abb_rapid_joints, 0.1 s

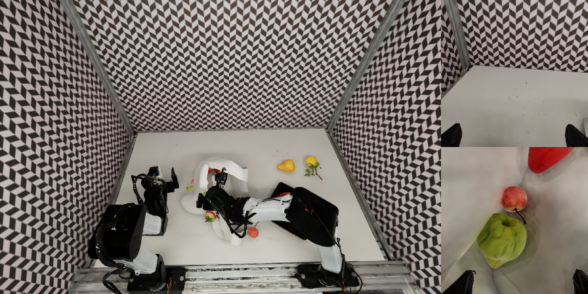R joints 61 116 66 11 15 55, 291 132 66, 59 52 -62, 16 -83 -54, 87. L joints -2 90 13 72 -9 -1, 373 321 142, 99 12 -10, 12 -99 1, 92. Camera -108 65 889, 63 0 -77, -2 -100 -2
T_ROB_R: MoveAbsJ [60.8,116.1,66.4,10.8,14.7,55.0], vmax, fine, tool0;
T_ROB_R: g_MoveTo 86.7;
T_ROB_L: MoveAbsJ [-1.8,89.6,12.9,71.7,-9.0,-0.9], vmax, fine, tool0;
T_ROB_L: g_MoveTo 91.6;

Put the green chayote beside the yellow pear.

T_ROB_R: MoveAbsJ [61.2,116.4,67.3,14.5,17.5,56.0], vmax, fine, tool0;
T_ROB_R: g_MoveTo 87.6;
